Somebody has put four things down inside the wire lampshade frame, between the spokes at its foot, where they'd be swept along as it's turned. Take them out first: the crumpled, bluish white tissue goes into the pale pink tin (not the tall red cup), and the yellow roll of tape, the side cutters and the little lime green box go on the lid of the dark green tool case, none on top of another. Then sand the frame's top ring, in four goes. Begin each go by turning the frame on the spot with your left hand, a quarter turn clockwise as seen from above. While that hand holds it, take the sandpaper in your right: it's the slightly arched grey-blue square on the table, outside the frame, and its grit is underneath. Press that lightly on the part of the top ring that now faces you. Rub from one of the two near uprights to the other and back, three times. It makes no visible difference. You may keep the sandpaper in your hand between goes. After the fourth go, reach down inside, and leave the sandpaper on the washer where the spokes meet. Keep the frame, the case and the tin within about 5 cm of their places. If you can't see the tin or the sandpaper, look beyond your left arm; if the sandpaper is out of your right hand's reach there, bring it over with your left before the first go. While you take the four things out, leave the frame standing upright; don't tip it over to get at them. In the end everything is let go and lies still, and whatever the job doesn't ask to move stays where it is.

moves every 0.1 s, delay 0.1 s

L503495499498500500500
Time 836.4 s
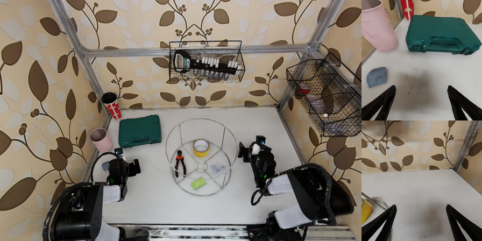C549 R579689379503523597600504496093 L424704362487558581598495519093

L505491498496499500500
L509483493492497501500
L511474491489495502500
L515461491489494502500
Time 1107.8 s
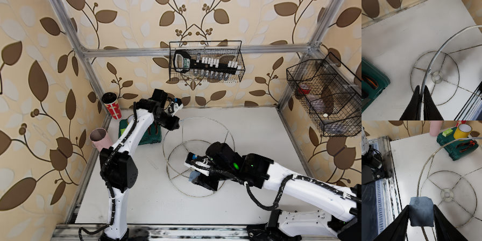C549 R505665326435573522533500594043 L489669390547584526576476439006

R466483530504520507490 L501505494495499500495
R471487533503522505490 L501505493495498499495
R472488535503523504490 L501505493495499499495
R473489538502524504490 L501506493495500500495
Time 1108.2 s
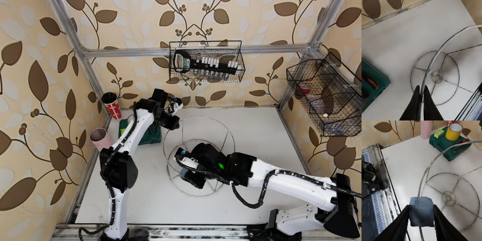C549 R496665330439573530546502589043 L489669390547584527576476440006

R474490540502524503490 L501505494496501500495
R478490538502522503490 L500504495
R483491535502520503490 L500503498
R490491530502517502490 L499503499
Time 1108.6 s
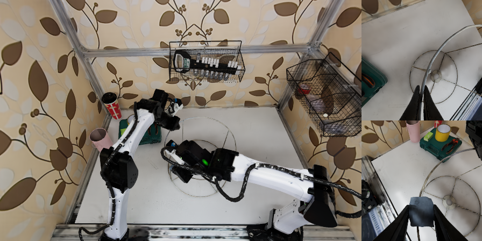C549 R487664337445574539561504579043 L490670389548585524577473442006

R495490524503513502490 L499503501
R495491522503510501490 L498502502
R494492521503508502490 L498502503502502501496
R492492521503507502490 L497502503502502501496
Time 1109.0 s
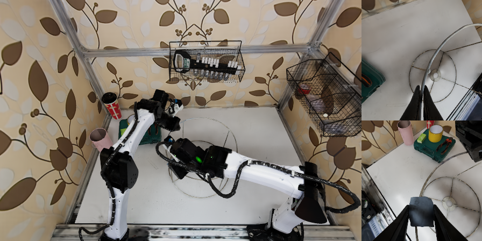C549 R485664340448574543568505573043 L490670388548585523577472442005

R492491520503507502490 L497502503
R494493516503505501490 L497502503
R496495512502502500490 L497502503
R498496509 L497502503
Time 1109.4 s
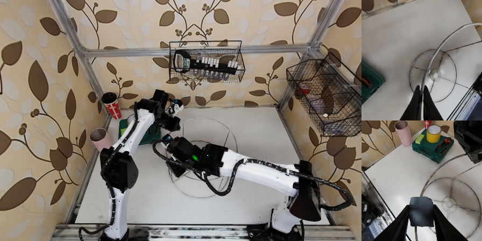C549 R484664341450574544570505571043 L491670388549585522576472441005

R498496509 L497502503
R498496509 L497502503
R498497509 L498502503
R498497510 L498502503
R500500500500500500490 L498502503
R500500500 L498502503
L498502502
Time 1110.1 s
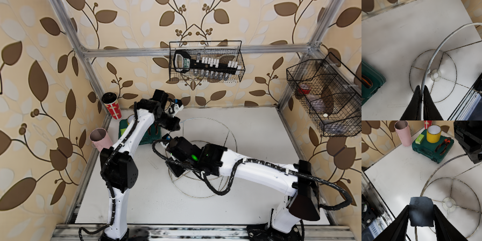C549 R484664342450575544570505571043 L490670388549584522575472441005

L499502502
L499501502
hold
L499500502
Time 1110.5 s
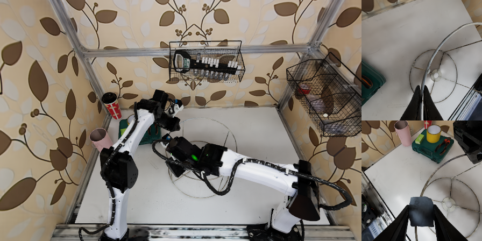C549 R484664342450575544570505571043 L490670388548585522575473440005

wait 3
R506509488498495496490
R511518477496490493490
R514524470494487491490
R519520467491483485490
R521516465487479480490 L500498502
R520513463486473477490 L500498502
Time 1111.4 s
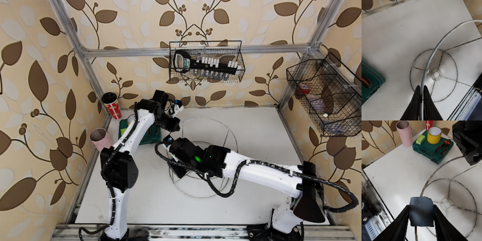C549 R486664341450575544567502575043 L490671387548585521576472441005

R518511463486469477490 L500497503
R521511464488470481490 L501497503
R524510464490472485490 L501497503
R528510464492475490490 L501497502
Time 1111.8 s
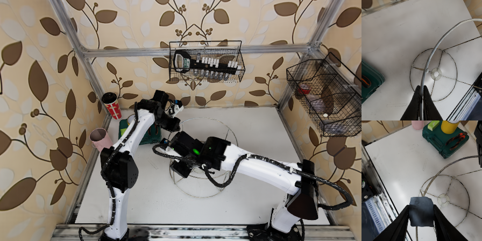C549 R488663337454584530550496587043 L490671387548585521576472441004

R532510462492478491490 L500498502
R529509464492482492490 L499498503
R527509468492485493490 L498498503
R524509473492487494490 L498498502
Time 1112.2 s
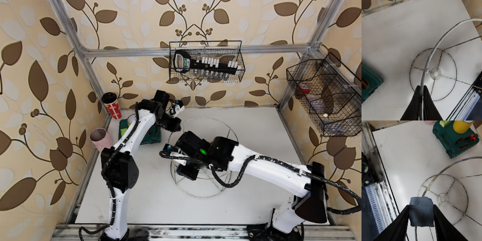C549 R493664333453585523535495593043 L491671387549585521575471441004

R525509474492489494490 L498499502
R524508474492490494490 L498499502
R522508476493491493490 L498499502
R522508478493492493490 L498499502
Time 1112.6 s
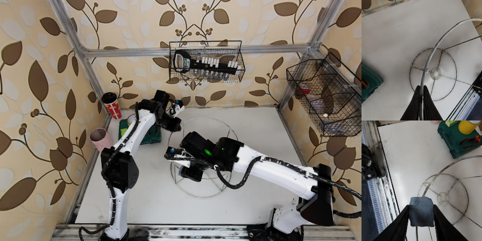C549 R496664331452585520529495596043 L492671387549585521576471441004

R522508479493493494490 L498499502
R524508480493494494490 L498499502
R522508480493494494490 L498499502
R520508482493496494490 L498499502
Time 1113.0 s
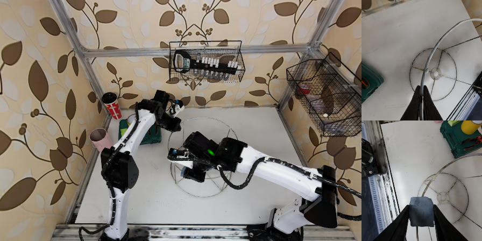C549 R498664330451585518526495596043 L491671387549585522576471441004

R517508483493497494490 L499499501
R516508483494497494490
R516508484494497494490 L499499501
R516508484494497494490
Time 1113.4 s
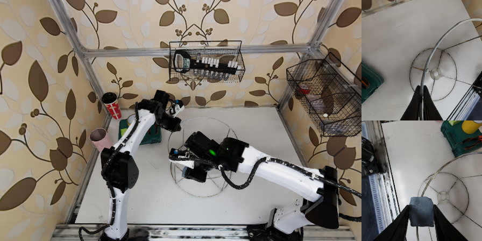C549 R499664330451585517525495597043 L491670387549585522576472441004

R515508484494497494490
R513508485494497494490
R513508486494498494490
R512508486494498494490
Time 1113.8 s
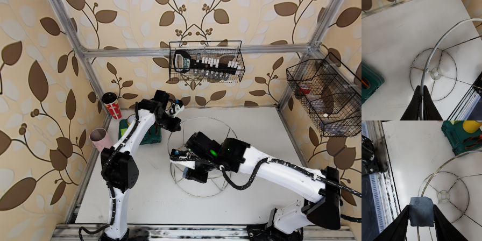C549 R500664329451586517525495597043 L491670387549585522575472441004

R512507487494498494490
R511507488495498494490
R510507490495499495490
R509507492496499495490
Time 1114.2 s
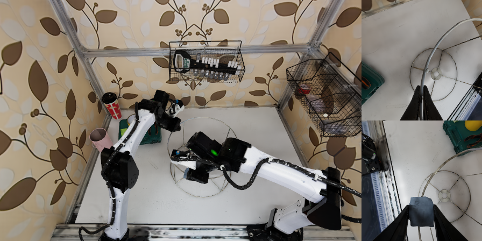C549 R501664328452586515524496597043 L491670387549585522575472440004

R509507493496499495490
R508507493496499495490
R508507493497499495490
R508507493497499495490
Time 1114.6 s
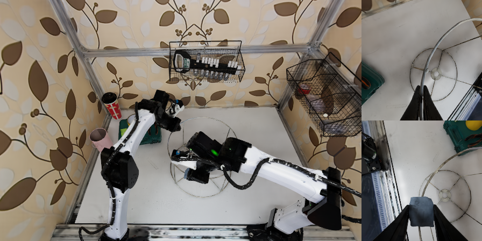C549 R501664328452586515524497597043 L491670387549585522575472440004

R508507493497499495490
R512506491497494495490
R516505488497489495490
R523505485498486496490
R527506484499483498490
R531506486499483498490
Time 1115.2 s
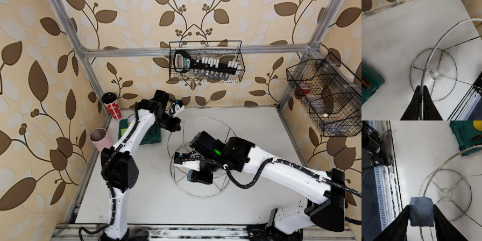C549 R506664325452587509513497599043 L491670387549584522575472440004

R531506489500483498490
R529506493501483498490
R529506495502484498490
R529506497502484498490
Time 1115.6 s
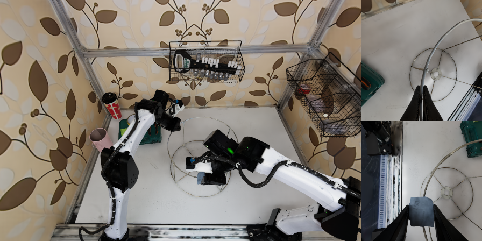C549 R514664323450587502500497600043 L491670388549584522575472440004

R529505498503484498490
R529505500503484500490
R528504501504483502490
R527503504504483504490
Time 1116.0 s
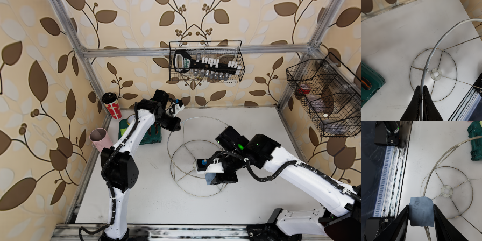C549 R522665323448585496486496599043 L491670388549584523575472440004

R526503506504483505490 L500501498
R522503509504485508490 L500501498
R519502511504487509490 L500501498
R514502511504489508490 L500501497
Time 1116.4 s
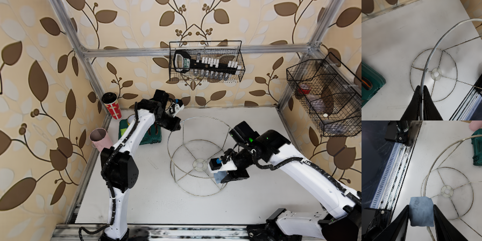C549 R530665325443581489475495597043 L491670388549584523575473440004

R510501511505491507490 L500501497
R505501512505493506490 L500501497
R504501514505495504490 L500501497
R505502517505497503490 L500501497
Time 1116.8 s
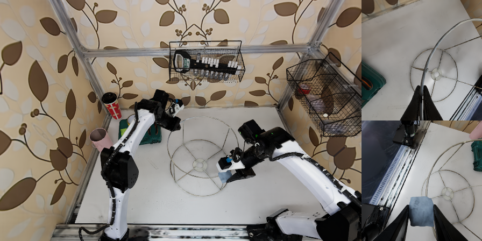C549 R534665325437576483468495595043 L491670388549584523575473440004

R505502519505498502490 L500501497
R506503521506500501490 L500501497
R506504520507501498490 L500501497
R506505521507502496490 L501501497
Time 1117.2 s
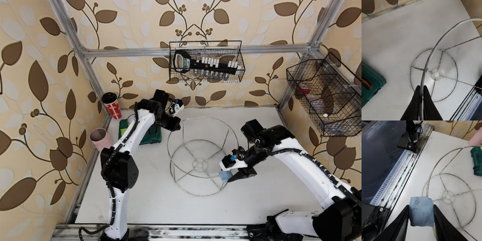C549 R535664325433571479465495594043 L491670388548584523576473440004

R505505520507502495490 L501501497
R504505520507503495490 L501501497
R504505520508503495490 L501501497
R504505520508503495490 L501501497
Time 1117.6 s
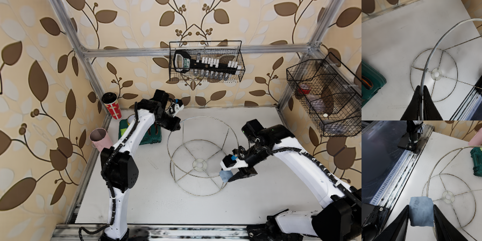C549 R535664325433571478465495593043 L491670388548584523576473440004

R504504519507503495490 L501501497
R503504518507503496490 L501501497
R502504515506502497490 L502500497
R502503513506502498490 L503500497
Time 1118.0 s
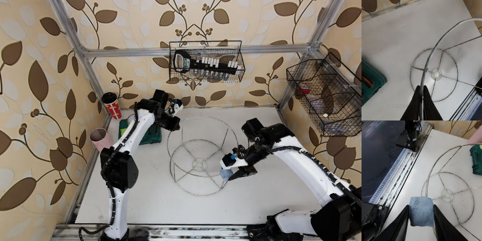C549 R535664326434572480465495594043 L490670389547585524577473442004

R502503513506502498490 L503500497
R502503512505502498490 L503500497
R502503511505502498490 L502500497
R502503511505502498490 L502500497
R502503511505502498490 L502500498
R502503511505501498490 L502500498
R502503510505501498490 L501500498
R502503510505501498490 L501500498
R502503511505501498490 L501500498
R502503511505501498490 L501500498
R502503511505501498490 L501500498
R502503511505501498490 L501500498
R502503511505501498490 L501500498
R502503511505501498490 L501500498
R501503511506501498490 L501500498
R501503511506501498490 L501500498
R502503511505501498490
R487501508502509498490
R471501505499516499490
R472501505500516499490
R470501508499520502490 L502500499
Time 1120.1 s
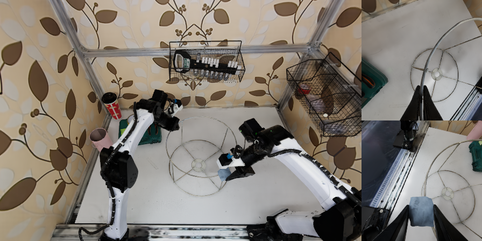C549 R532665326435574483472497596043 L489671388548585523575474439004

R468500511498525505490 L504499501499496500496
R463499511499526507490 L505499502499495499496
R459499509500524508490 L506499502499494499496
R457498510500522509490 L505499502498493499496
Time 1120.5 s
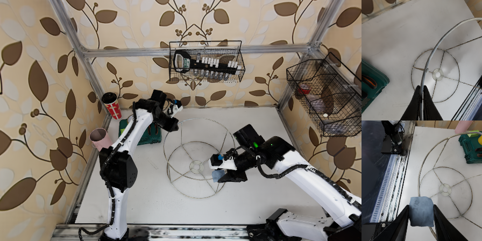C549 R526665325434575497493498600043 L488671388548585522572476435004

R456496511501521510490 L505499502497491498496
R456494511502520510490 L505499501496491498496
R457494512503520509490 L505499500495490497496
R458493513503520508490 L505499500495490497496
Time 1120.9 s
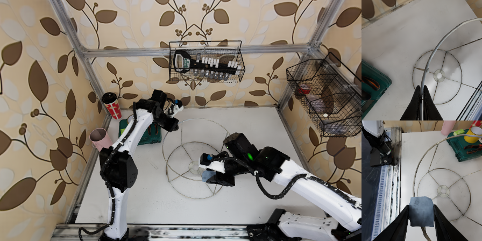C549 R517665325433573510513498599043 L488671389547585523571479433005

R457493514502519508490 L504499500494490497496
R456492515502519508490 L502499500494490497496
R455492518503518508490 L501499499494490497496
R457490521503518508490 L501500498494491497496
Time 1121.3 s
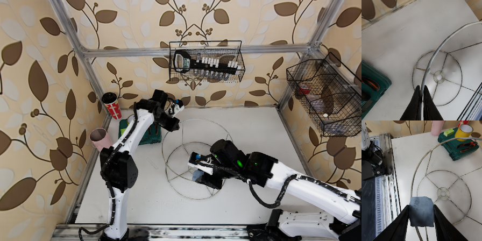C549 R506665327435573521530499595043 L489670389547585524572479434005

R459491523503519507490 L501500498494492497495
R462491525503520506490 L501500497494492497495
R463491528504521506490 L501500497493492497495
R467491529503522506490 L501501497493491497495
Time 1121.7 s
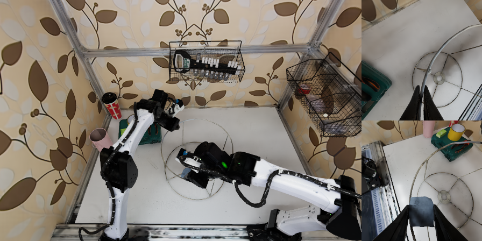C549 R498665329439574528542500591043 L489670389547585525571480433006

R471492529502523505490 L501501497493490497495
R473492531501524505490 L501501497493490497495
R475491531501524505490 L500501496493491497495
R482492522501517505490 L499501497494493498495
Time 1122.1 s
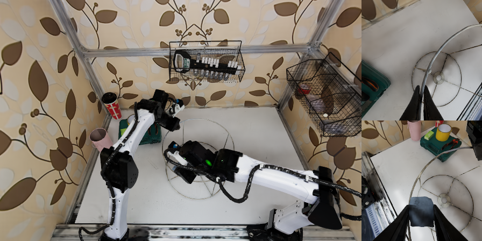C549 R490664336446574539559501581043 L490670389547585525573478435006

R485492519501514505490 L497501499496495498495
R486493517501512505490 L497500500497496498495
R483493518500511504490 L497500501498497499495
R485493514501509504490 L497500501
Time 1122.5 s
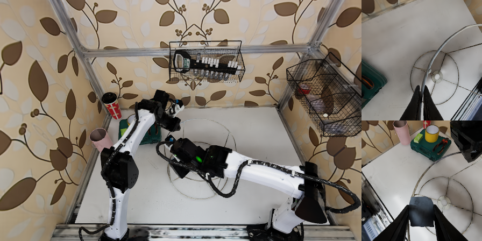C549 R487664342452574546570501571043 L491671388547585523575474440005

R486494512501506505490 L497499502
R487494510501504505490 L497499502
R485494511501503505490 L497499502
R484494511501503505490 L498499502
